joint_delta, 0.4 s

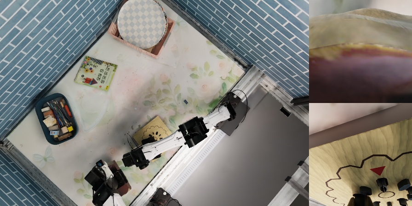R joints 63 140 119 -89 -1 5, 177 49 41, -17 -27 -95, 84 -54 1, 11. L joints -3 84 59 -66 0 17, 238 292 99, -2 0 -100, -34 -94 0, 74. Camera 239 -26 1283, 6 -7 -100, -80 -60 0

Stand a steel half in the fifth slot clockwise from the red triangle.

R500510507501500499512 L500500500500500500460
